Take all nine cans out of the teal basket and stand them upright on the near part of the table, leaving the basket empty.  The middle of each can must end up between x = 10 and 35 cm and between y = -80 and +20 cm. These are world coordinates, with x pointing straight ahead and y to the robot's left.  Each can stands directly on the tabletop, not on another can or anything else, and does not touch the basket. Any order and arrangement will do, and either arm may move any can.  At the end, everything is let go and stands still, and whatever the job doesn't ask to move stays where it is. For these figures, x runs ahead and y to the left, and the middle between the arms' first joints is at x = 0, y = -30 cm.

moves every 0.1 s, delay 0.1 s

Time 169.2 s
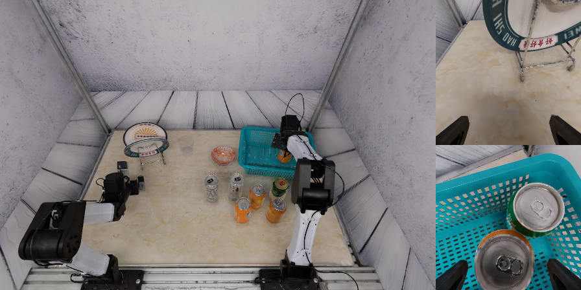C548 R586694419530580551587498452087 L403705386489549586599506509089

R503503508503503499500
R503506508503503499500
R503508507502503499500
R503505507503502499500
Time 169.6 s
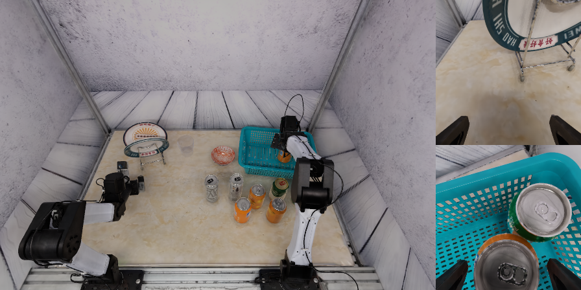C548 R586696421530580552587498452087 L403705386489549586599506509089

R502501506503502499500
R502499505503502499500
R502500504503502499500
R502500503502502499500
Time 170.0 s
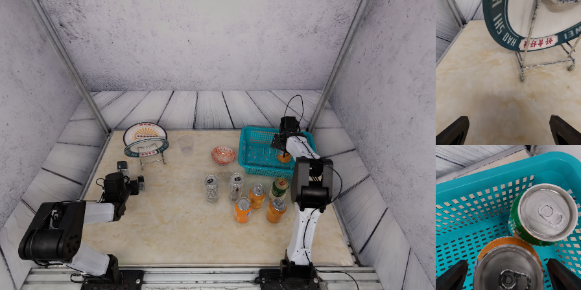C548 R586697422531580552587498451087 L403705386489549586599506509089

R502500503502502499500
R502501501
R501502500
R500502500
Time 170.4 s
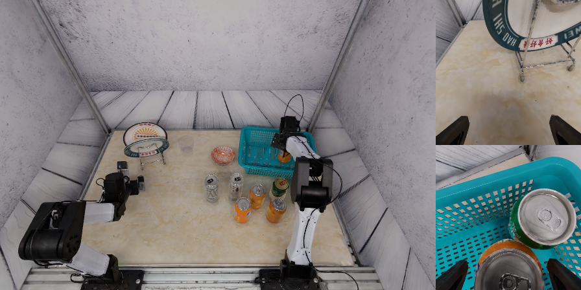C548 R586696422531578554587499451087 L403705386489549586599506509089

R500503499
R500503498
R500503498
R499502498
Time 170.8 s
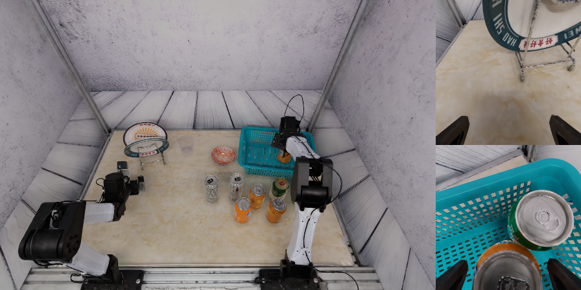C548 R587696423533578554586499450087 L403705386489549586599506509089

hold
hold
hold
hold
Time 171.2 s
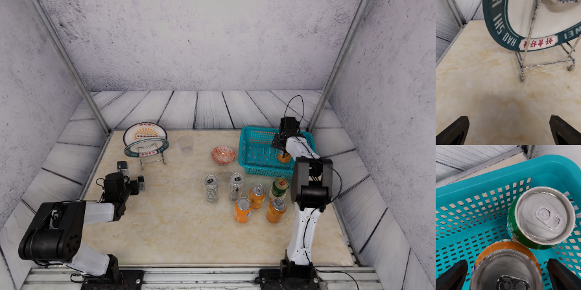C548 R587697422532578553586498450087 L403705386489549586599506509089

R500499500500500500460
R500499500500500500460
R500499500500500500460
R500499500500500500460
